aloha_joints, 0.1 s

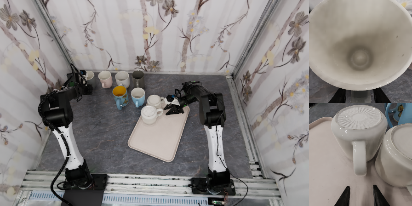R joints 10 143 109 -69 -58 -104, 400 -87 45, -27 81 -52, 95 30 -3, 34. L joints 16 129 87 -4 11 10, 559 429 43, 69 0 -72, 0 -100 0, 40. Camera -142 -36 921, 56 2 -83, 4 -100 0
[0.279, 2.248, 1.511, -0.077, 0.189, 0.169, 0.42, 0.168, 2.491, 1.899, -1.205, -1.011, -1.813, 0.36]

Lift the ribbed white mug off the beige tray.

[0.283, 2.222, 1.493, -0.088, 0.188, 0.176, 0.43, 0.236, 2.431, 1.786, -0.974, -1.038, -1.667, 0.36]
